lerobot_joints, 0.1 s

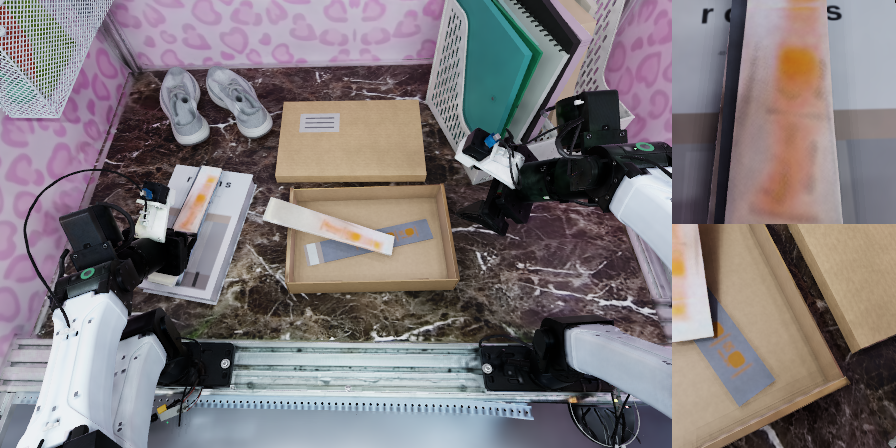R joints 4 62 45 -42 -35 -56, 249 -189 163, 37 60 -71, 91 -40 14, 89. L joints 22 34 13 -28 23 25, 213 317 73, 71 -14 -69, -20 -98 0, 42. Camera -119 1 713, 49 5 -87, 2 -100 -4
{"right_j1.pos": 3.7, "right_j2.pos": 62.0, "right_j3.pos": 44.6, "right_j4.pos": -42.5, "right_j5.pos": -35.3, "right_j6.pos": -56.3, "right_grip.pos": 99, "left_j1.pos": 22.1, "left_j2.pos": 34.2, "left_j3.pos": 13.0, "left_j4.pos": -27.6, "left_j5.pos": 23.2, "left_j6.pos": 25.0, "left_grip.pos": 47}

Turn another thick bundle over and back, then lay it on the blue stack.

{"right_j1.pos": 3.7, "right_j2.pos": 62.0, "right_j3.pos": 44.6, "right_j4.pos": -42.5, "right_j5.pos": -35.3, "right_j6.pos": -56.3, "right_grip.pos": 100, "left_j1.pos": 21.9, "left_j2.pos": 38.1, "left_j3.pos": 13.4, "left_j4.pos": -24.4, "left_j5.pos": 21.5, "left_j6.pos": 23.4, "left_grip.pos": 28}
